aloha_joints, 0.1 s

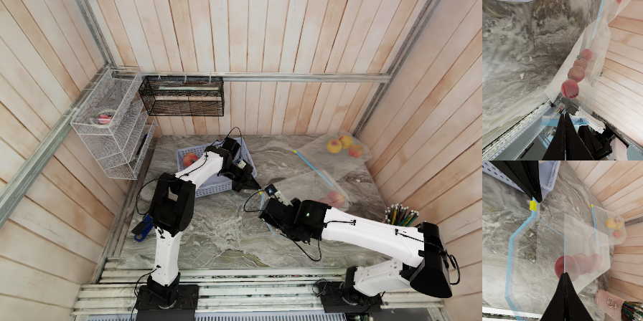R joints 63 81 66 -59 43 22, 230 -104 193, 68 -13 -72, 37 -79 49, 1. L joints -25 120 98 -53 55 -42, 345 -9 152, -21 -80 -56, 27 -60 75, 1. Camera -117 72 882, 63 -2 -77, -2 -100 1
[-0.437, 2.102, 1.702, -0.918, 0.954, -0.734, 0.02, 1.105, 1.416, 1.150, -1.027, 0.744, 0.380, 0.01]

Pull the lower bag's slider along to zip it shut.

[-0.439, 2.104, 1.697, -0.917, 0.951, -0.743, 0.00, 1.102, 1.413, 1.149, -1.020, 0.738, 0.378, 0.23]
